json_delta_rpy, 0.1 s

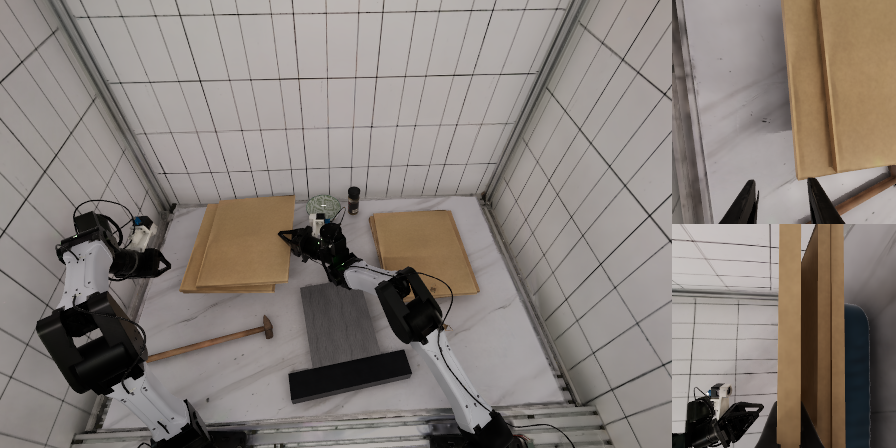R 524 168 114, 46 89 -8, 0 -9 -100, 10. L 378 462 162, 46 -21 -87, -6 -98 20, 34. Camera -113 1 919, 65 1 -76, 2 -100 0

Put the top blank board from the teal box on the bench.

{"right": {"position": {"x": -0.4, "y": 0.6, "z": -0.8}, "rotation": {"roll": -0.2, "pitch": 0.1, "yaw": 0.1}, "grip": 0.00}, "left": {"position": {"x": 0.5, "y": -0.2, "z": 0.3}}}
